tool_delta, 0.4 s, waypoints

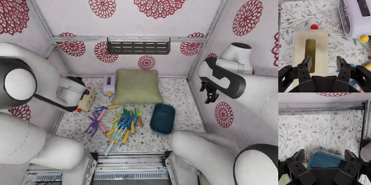R 398 566 434, -1 100 0, -2 0 -100, 85. L -412 711 565, 6 89 45, 100 -3 -7, 54. Camera 868, 1 78 63, 100 -1 0

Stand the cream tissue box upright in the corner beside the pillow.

R500501501500500500500 L499492541503498500501
